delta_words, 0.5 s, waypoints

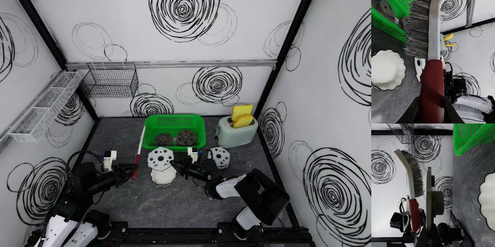R -68 698 388, -93 -1 36, -1 100 -1, 6. L -221 646 336, 76 27 60, 38 -92 -6, 31. Camera 882, -1 74 67, 100 1 0

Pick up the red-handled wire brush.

R right 0 tipaway 0 close 6 L right 38 up 43 near 28 tipnear 7 cw 17 tipright 21 close 31
